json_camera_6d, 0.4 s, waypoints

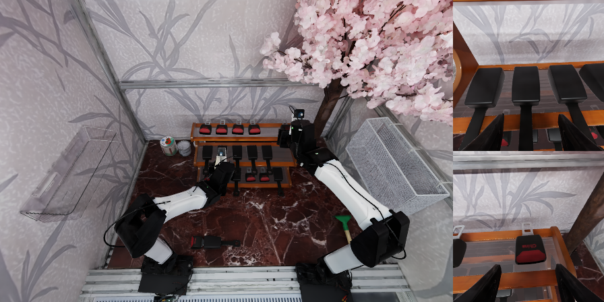R 260 -77 800, 7 -44 89, 100 5 -6, 68. L -18 52 881, 5 -49 87, 100 4 -4, 63. Camera 905, -1 -63 -77
{"right": {"position": [0.260, -0.077, 0.800], "rotation": [0.024, -0.896, -0.443, 0.997, 0.054, -0.056], "gripper": 0.068}, "left": {"position": [-0.018, 0.052, 0.881], "rotation": [0.017, -0.871, -0.491, 0.999, 0.040, -0.036], "gripper": 0.063}}

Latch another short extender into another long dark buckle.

{"right": {"position": [0.266, -0.094, 0.840], "rotation": [0.023, -0.879, -0.476, 0.997, 0.052, -0.049], "gripper": 0.069}, "left": {"position": [-0.021, 0.031, 0.918], "rotation": [0.006, -0.864, -0.503, 0.998, 0.033, -0.045], "gripper": 0.062}}
